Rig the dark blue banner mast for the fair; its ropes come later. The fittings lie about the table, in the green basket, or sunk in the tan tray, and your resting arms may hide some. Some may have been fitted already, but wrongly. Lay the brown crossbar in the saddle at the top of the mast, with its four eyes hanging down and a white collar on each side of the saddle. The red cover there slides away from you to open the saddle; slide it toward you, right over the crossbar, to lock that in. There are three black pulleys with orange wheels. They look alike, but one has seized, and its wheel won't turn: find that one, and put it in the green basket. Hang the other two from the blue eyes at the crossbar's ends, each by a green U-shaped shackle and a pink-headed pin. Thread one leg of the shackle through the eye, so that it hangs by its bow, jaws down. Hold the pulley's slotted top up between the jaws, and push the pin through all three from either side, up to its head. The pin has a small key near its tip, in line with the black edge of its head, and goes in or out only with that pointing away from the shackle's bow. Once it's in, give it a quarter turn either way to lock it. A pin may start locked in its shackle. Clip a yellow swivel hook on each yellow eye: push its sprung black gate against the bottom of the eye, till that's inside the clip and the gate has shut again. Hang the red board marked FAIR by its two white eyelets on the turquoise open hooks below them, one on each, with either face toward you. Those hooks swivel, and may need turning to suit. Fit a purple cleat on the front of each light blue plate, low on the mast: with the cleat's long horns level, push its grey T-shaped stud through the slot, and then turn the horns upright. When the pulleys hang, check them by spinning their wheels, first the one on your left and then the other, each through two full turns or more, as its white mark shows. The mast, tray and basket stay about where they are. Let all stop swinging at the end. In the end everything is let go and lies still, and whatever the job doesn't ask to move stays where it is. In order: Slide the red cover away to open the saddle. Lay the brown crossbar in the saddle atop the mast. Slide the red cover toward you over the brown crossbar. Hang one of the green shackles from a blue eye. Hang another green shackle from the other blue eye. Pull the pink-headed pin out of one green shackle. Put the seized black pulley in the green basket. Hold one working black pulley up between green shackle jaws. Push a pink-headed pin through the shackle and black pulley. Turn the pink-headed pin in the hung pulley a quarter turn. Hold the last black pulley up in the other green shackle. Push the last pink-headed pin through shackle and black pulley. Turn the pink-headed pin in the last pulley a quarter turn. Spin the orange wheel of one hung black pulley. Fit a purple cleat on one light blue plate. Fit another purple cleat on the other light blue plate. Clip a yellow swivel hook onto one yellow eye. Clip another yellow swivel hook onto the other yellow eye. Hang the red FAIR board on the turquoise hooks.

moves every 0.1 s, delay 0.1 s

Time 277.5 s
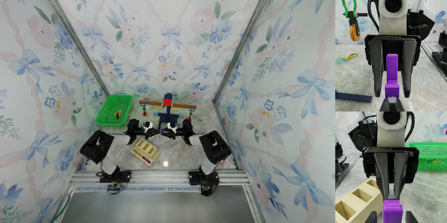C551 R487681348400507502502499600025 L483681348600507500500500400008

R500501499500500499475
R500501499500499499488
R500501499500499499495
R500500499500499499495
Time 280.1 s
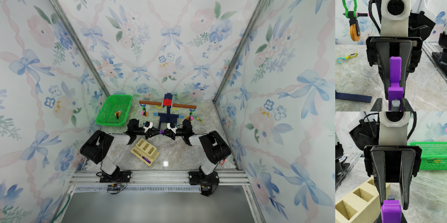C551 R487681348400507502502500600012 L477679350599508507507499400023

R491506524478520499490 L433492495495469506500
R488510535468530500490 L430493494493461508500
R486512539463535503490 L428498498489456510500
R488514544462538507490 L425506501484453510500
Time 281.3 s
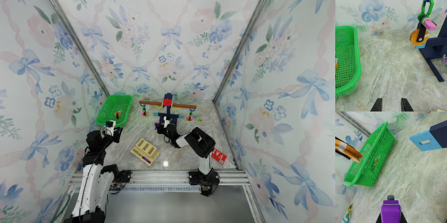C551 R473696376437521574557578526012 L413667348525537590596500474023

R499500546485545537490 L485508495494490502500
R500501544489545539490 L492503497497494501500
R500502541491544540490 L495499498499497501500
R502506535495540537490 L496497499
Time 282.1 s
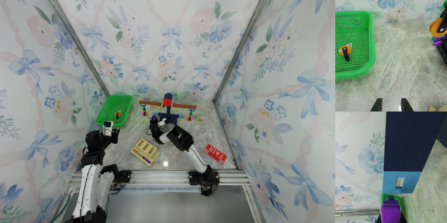C551 R468702398488509599506599492012 L410670347517543589598500482023

R508504508510506507490
R504494506508504506490
R501489504507502504490
R502489504505502503490
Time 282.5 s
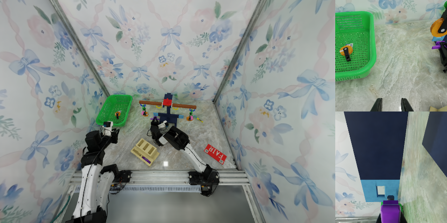C551 R469704398491502600501600498012 L409669347516542589598500482023

R502493503503502502490
R502496503
R501498503
R501498503
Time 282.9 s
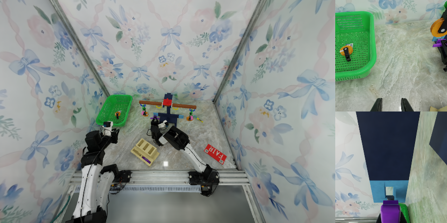C551 R469703399492500600500600500012 L409669347516542589598500482023

R501501502
R502503501
R501503501
R501502501
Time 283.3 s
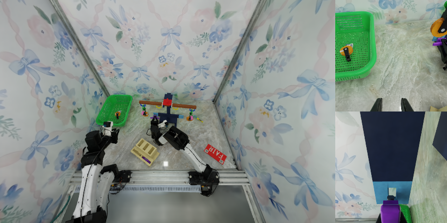C551 R469703399493500600500600500012 L409669347516542589598500482023

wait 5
R500500504500500501490
R502500508501500502490
R502500507
R501501504
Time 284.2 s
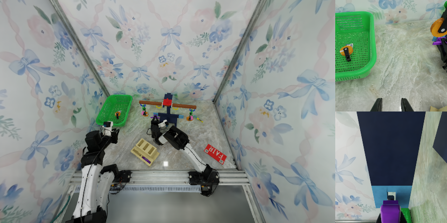C551 R470703401494499600499600501012 L409669347516542589598500482023

hold
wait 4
R499499503
R500498505
R501498507
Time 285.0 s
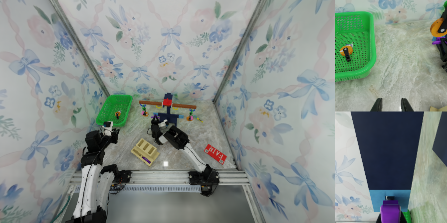C551 R470703402494499600498600501012 L409669347516542589598500482023

R501499508
R500499506
R500499503
hold
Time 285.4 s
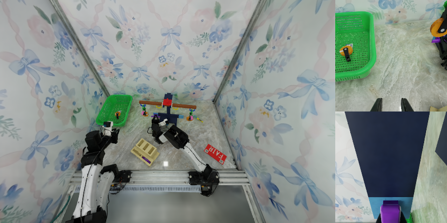C551 R471703403494498600498600502012 L409669347516542589598500482023

hold
R499499501497500483490
R499499501495500466490
R498499499493500451490
R497498498491501441490
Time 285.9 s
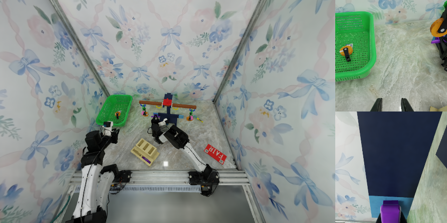C551 R470703403494502600523597500012 L409669347516542589598500482023

R498498498490501437490
R498499498490501434490
R499499498490500432490
R500498497490500432490
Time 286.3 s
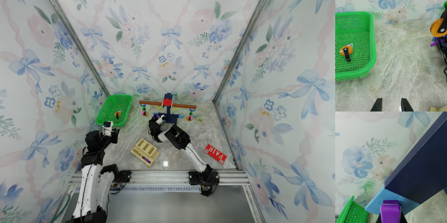C551 R470703403499510600566575493012 L409669347516542589598500482023

R500498497490500434490
R501498497489500436490
R502498497491500447490
R503498497492500458490
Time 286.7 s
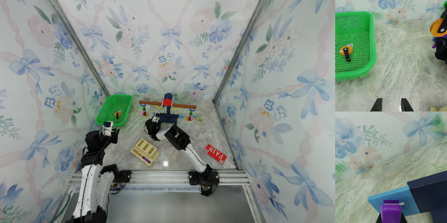C551 R469703404507516599596527489012 L409669347516542589598500482023

R503498497494499472490
R503498497496500482490
R503498497496500487490
R502498497497500490490
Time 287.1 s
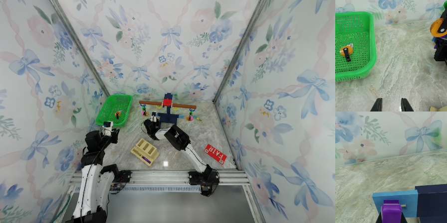C551 R469703403509517598599511490012 L409669347516542589598500482023

R502498497497500491490
R502498497497500492490
R502498497497500493490
R502498497498500494490
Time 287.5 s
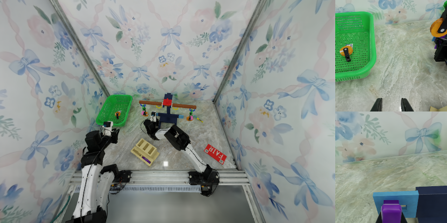C551 R469703403509518598599506490013 L409669347516542589598500482023

R502498497498500496518
R502499497499501498518
R502498497500501500515
R501494499502501505500
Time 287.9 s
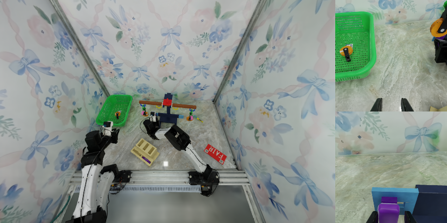C551 R470705403511521597599497490029 L409669347516542589598500482023

R500492501503501506500
R499491501504501507500
R497490493502501506500
R497489486500501506500
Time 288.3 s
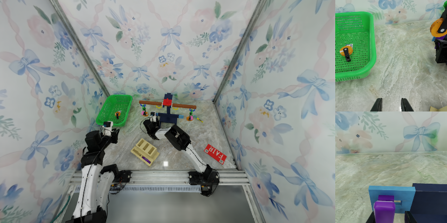C551 R471704403511521597599499489029 L409669347516542589598500482023

R497488481495500505500
R494489478491499503500
R495495481490499502500
R497503486490499500500
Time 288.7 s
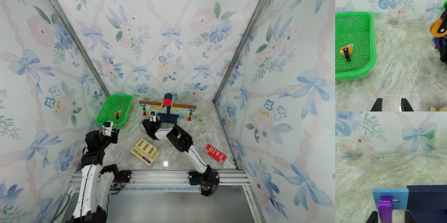C551 R470697398510524596599504488029 L409669347516542589598500482023

R498510491492499499500
R497512495494499498500
R495508497496498499500
R493505498
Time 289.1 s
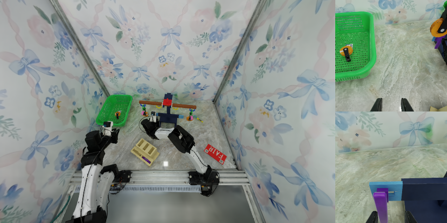C551 R471699396512530595599502487029 L409669347516542589598500482023

R493503499
R492502499
R492501499
R493501500
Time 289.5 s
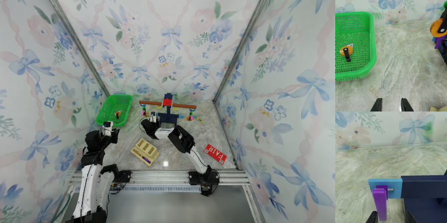C551 R471699395511531595599502488029 L409669347516542589598500482023

R496502500
R499504500
R500504500
R501504500
